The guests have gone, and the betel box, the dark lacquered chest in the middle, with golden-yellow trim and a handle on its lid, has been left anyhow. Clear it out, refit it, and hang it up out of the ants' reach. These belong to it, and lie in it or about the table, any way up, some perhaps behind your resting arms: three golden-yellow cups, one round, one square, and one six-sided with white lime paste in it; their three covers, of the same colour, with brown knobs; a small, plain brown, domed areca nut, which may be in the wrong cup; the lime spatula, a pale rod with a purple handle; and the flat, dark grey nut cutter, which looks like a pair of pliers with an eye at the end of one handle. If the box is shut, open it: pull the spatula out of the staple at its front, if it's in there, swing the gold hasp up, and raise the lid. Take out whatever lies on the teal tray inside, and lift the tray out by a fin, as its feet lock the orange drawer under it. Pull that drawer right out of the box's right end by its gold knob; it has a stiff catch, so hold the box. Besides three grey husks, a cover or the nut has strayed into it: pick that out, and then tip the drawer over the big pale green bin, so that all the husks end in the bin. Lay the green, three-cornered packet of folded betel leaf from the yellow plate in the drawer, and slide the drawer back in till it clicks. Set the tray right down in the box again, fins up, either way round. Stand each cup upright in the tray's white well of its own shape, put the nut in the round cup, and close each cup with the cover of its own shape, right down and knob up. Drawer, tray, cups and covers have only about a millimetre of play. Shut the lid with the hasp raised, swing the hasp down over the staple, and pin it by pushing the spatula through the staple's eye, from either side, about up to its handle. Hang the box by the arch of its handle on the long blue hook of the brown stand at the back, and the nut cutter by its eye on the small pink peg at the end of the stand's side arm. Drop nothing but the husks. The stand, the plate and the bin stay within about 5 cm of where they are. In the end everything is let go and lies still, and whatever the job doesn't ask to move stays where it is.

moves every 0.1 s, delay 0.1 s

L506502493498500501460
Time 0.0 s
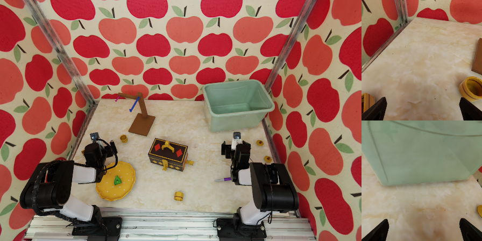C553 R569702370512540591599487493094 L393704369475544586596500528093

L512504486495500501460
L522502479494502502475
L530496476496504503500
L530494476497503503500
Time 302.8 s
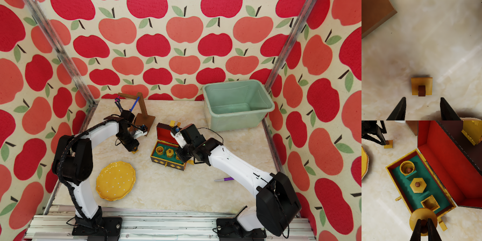C553 R493685347457582537572506569010 L434712365507600507569500428043

R463503506501482495490
R460507513499480491490
R463513514497479487490
R468509514498483489490
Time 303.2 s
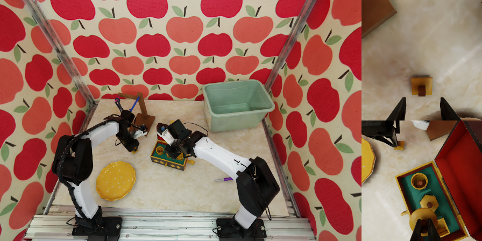C553 R483687352458585532562502578010 L434712365507600507569500428043

R474504510500486493490
R481499506501489496490
R484497506501491498490
R486497505501493499490
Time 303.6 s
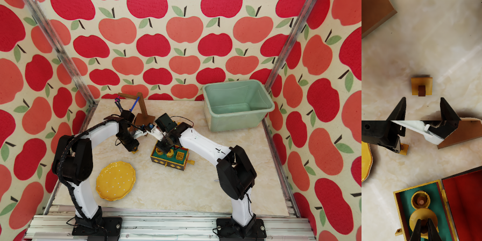C553 R473689358460588527552497585010 L434712365507600507569500428043

R488499503500494499490
R491499500499495499490
R494501497499496499490
R497503495498496499490
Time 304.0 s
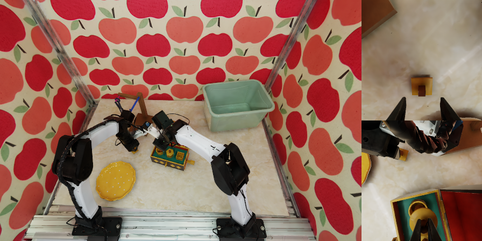C553 R470690361460588527549496587010 L434712365507600507569500428043

R498506494498496498490
R498509494497497498491
R498509494497497498490
R498504494498497499490
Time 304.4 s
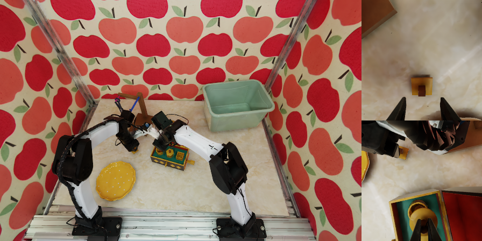C553 R470692361461589526548496588010 L434712365507600507569500428043

R498500494498497500490
R498498494499497500490
R498498494
R498498494
R498498495
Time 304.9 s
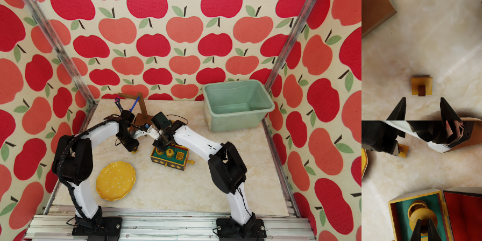C553 R470693361462589525548496588010 L434712365507600506569500428043

R498498495
R498498496
R498497498
R499497499
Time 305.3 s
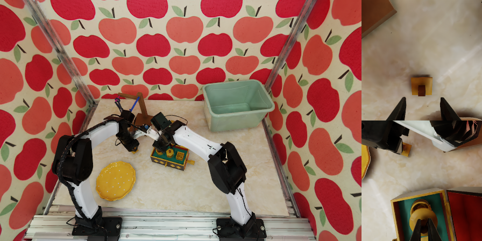C553 R470693360462590523546496589010 L434712365507600506569500428043

R499498500
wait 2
R500502500
R500505500499500499490
R500508500
R500511500498500498490
R500514500497500498490
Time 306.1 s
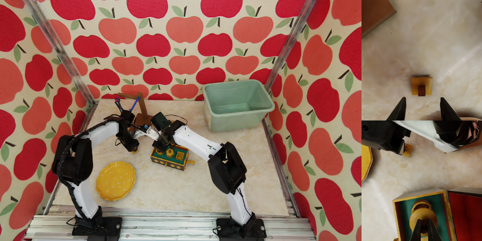C553 R469693359462590523546497589011 L434712365507600506569500428043

R500515500497500497490
R501512500
R501510500
R501510500
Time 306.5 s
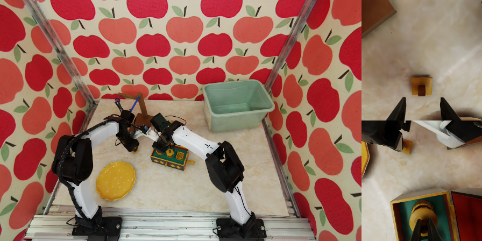C553 R469696359463591521545498589011 L434712365507600506569500428043

R500509500
R500509500
R500509500
R500509500
R501509500
R501508500
R501506500
R501505500
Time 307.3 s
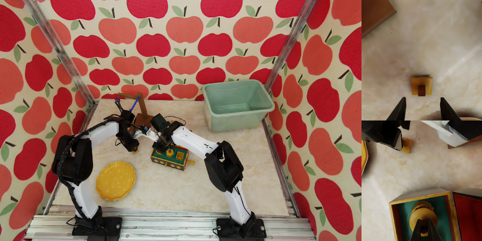C553 R469698359463591520545498589011 L434712365507600506569500428043

R501503500
R501502500
hold
hold
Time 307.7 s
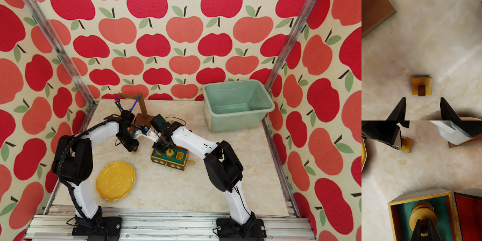C553 R469698359464591520545498589011 L434712365507600506569500428043

hold
R501502500
R501503500499500499490
R501505500
R500506500
R500506500499500499491
R500506501
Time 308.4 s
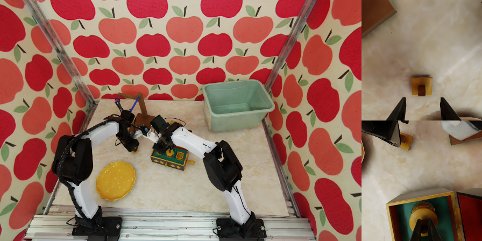C553 R469700359464591519545499589011 L434712365507600506569500428043

R500505501
R500503501
R500502500
R500503500
R500503500
R500503500
R500502500
R500502500
R501502500
R501502500
R501502500
R500502500
R500502500
R501502500499500499527 L500502502501500500500
R501501499499500499527 L499504505503500500500
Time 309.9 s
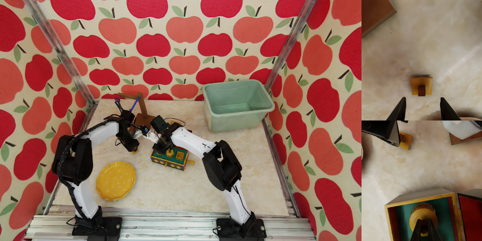C553 R469701359465592519545499589013 L434712365507600506569500428043

R502500499499500499521 L499508504
R503497497 L499512503502500500500
R504496497499500498500 L499514501
R505496497 L499513502500500500500
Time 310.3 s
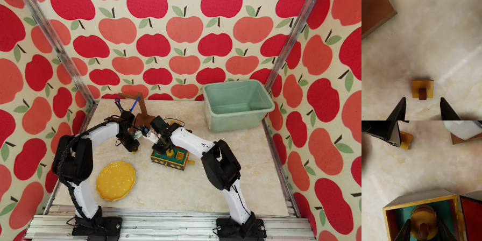C553 R469702360465592519545499589036 L434713366507599508569501428043

R505493497 L499512501
R505490497 L499511500500500500500
R506488497500500499500 L499510499
R506488497 L499507499
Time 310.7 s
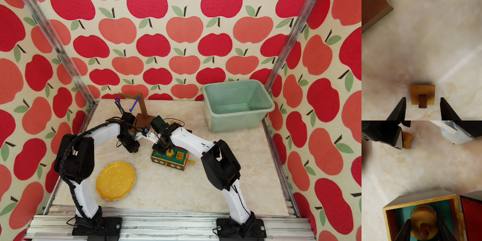C553 R469702359465592518545500589036 L434716366507600507569500428043

R505488498 L499505499
R505488498 L499504500
R505489497 L499504500
R505488497 L499503500
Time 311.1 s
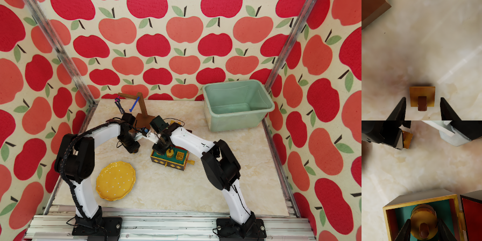C553 R469702359465592518545500589036 L434717366507600507569500428043

R505488497 L499503500
R505489498 L499503499
R505489498
R504489498
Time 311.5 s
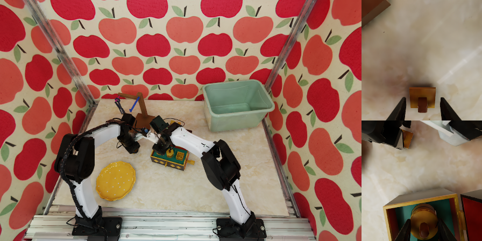C553 R469702359466592518545500589036 L434718365507600507569500428043

R502489498
R499490501
R497491503502501502500
R496492505502501503500
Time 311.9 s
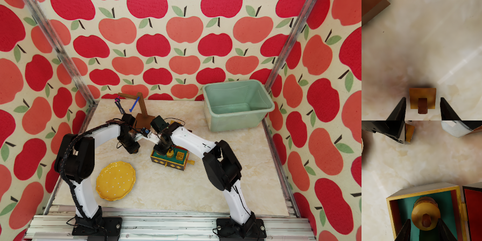C553 R471701357468593516545500589036 L434718366507599507569500428043

R496494505502501503500
R495494505502500503500
R495495504502500502500
R495496504502500502500
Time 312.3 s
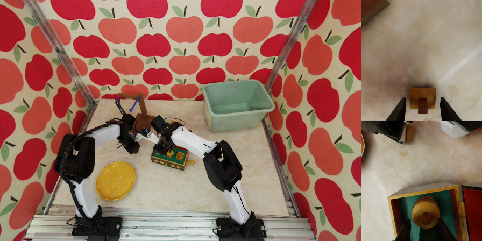C553 R471700357467593516545500589036 L434718366507599507569500428043

R496497504
R498499503
R498499502
R499500501
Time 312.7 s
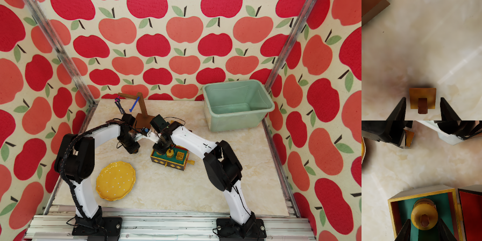C553 R470700358466592518545499589036 L434718366507599507569500428043

hold
R500502500
R500502499
R500502499
R501502499
R501502500
R501502500
R500502499
R505494495 L500499500499500500460
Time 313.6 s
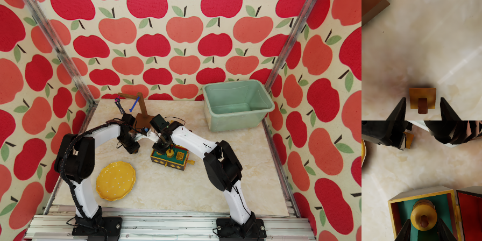C553 R470699359465592518545499589036 L434718366507599507569500428043

R510487491498499499500 L500500500499500500460
R516480489499497499500 L500500500499500500477
R520476487499495499500 L500502499499500500491
R532484484499492498500 L502492494497501500491
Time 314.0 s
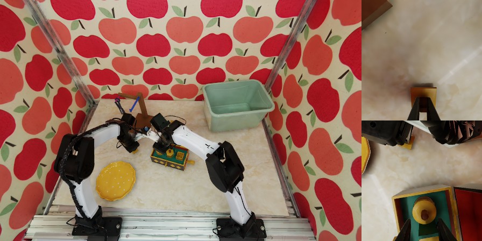C553 R471695358465592519544498590036 L433717366507599508569501428010

R543497480498490496500 L504483488496503500491
R547509478496489494500 L505476485495504501491
R545514478496488494500 L513468482497508500491
R541516477496487495500 L520460480499512499491
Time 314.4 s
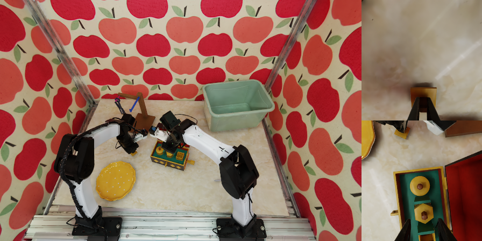C553 R482690355465592519539496592036 L433717362505600501569497427010

R542517475496487495500 L526454476501515498491
R531513480497489497500 L522459482502512498491
R531512481497489497511 L522459482502512498491
R534515479497489497511 L523460481501513497491
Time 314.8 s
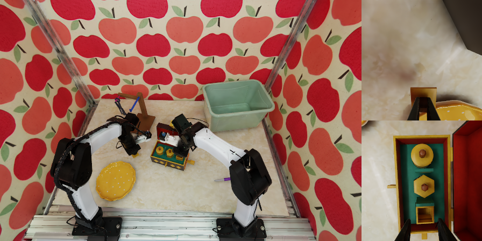C553 R494693350467593515531496595039 L438708355505600498559495419010

R541518476496488496506 L526458477501515497491
R532515480496490497500 L522463482501512497491
R530514481496489497500 L523462482502512496491
R533516478495489497500 L524461482502513496491
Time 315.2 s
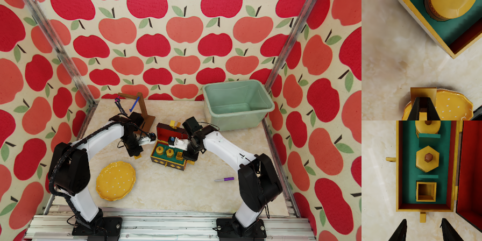C553 R505695347469594513525495597047 L444700349504600496548494412010

R542520473494488496500 L528457479503515496491
R532516477495490496500 L524462483503512495491
R531516476495489496500 L525465485503512495491
R533517474494489496500 L526468486503513495491
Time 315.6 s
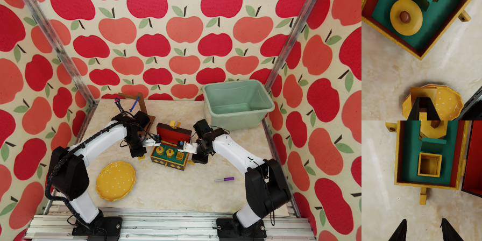C553 R516697344471595512518493598047 L452692344504600496534495406010

R542521470493488496500 L531467487503515495491
R533517474493491497500 L526472489503512495491
R531516473493489497500 L528477493503512495491
R532517471493488497500 L531483496503513495491
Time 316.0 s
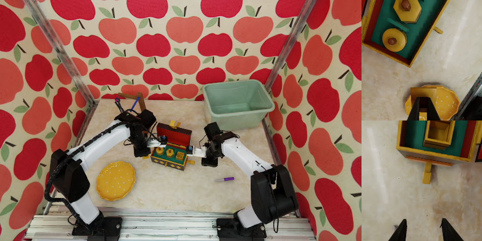C553 R527700341474596510511492599047 L459686342506600498522497402010

R540520467492487496500 L539483499504516494491
R532517471491490496500 L532488499503513495491
R530516470492489497500 L532495500502513496491
R533517470492488496500 L534499503502514496491
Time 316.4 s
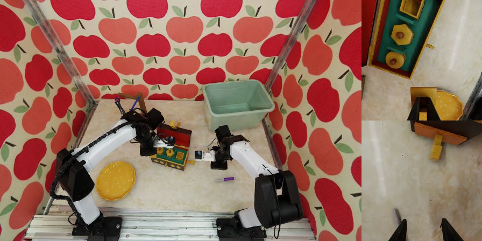C553 R537703338476597509506492600047 L467683342508600500510499400010

R541520466491487496500 L542500506503516496491
R530516471491490497500 L534498503502513496491
R529517469491490497500 L535501505502513496491
R533518468491491497500 L537503508502514496491
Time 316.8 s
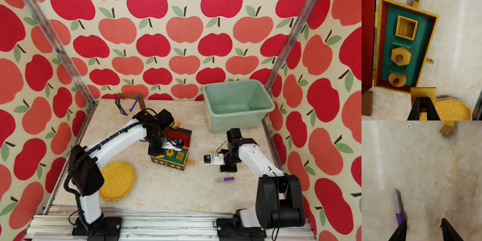C553 R547705335478597508498492600047 L477686343508600500495500400010

R538519466491493497500 L542505510502515496491
R531517469491494498500 L543507508502515496491
R518514471491494499500 L539505507503513495491
R510512474490494500500 L533501507503511495491
